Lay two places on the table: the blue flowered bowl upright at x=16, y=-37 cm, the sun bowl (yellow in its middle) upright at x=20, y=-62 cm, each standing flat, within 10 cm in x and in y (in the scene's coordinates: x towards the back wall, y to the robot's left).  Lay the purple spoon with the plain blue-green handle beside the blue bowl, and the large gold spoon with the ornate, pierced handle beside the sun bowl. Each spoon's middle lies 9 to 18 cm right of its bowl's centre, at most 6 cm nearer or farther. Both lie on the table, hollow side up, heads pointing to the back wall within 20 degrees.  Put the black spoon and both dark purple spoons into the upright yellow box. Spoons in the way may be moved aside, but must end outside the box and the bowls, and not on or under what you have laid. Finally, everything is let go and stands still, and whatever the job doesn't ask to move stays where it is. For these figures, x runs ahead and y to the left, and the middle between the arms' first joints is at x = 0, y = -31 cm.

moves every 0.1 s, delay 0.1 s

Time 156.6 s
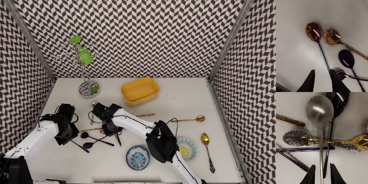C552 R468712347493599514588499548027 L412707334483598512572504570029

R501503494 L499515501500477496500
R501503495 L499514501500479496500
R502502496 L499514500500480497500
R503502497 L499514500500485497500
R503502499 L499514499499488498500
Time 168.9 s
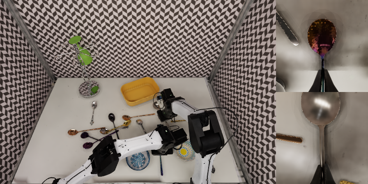C552 R539721374492597523593499536006 L530720322500599515600500502004

L501506499
L500503500
hold
hold
hold
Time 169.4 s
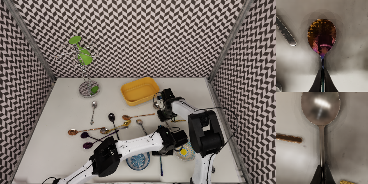C552 R539721374492597523593499536006 L530722322499599517600501501004

hold
hold
R500499500501500500522 L500499500500499500526
R500499500501500500522 L500499500500499500526
R500499500501500500517 L500499500500499500517
R499497501
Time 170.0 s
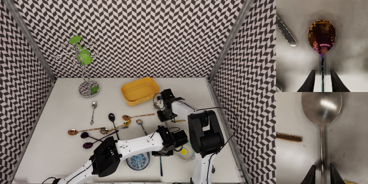C552 R539721373492597523593499536027 L530722322499599517600501501028

R499497501
R500498501
hold
hold
hold
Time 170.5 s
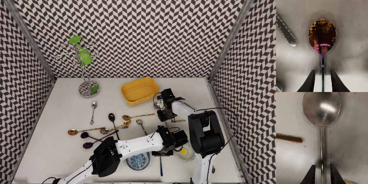C552 R539720374491597524593499536027 L530722322498599517600501502028

R500497499 L501495500
R501493498 L501492499501500498500
R501486497502500500500 L502487498
R502482495503500500500 L501483497502501497500
R501479493503500500500 L499471499502502495500
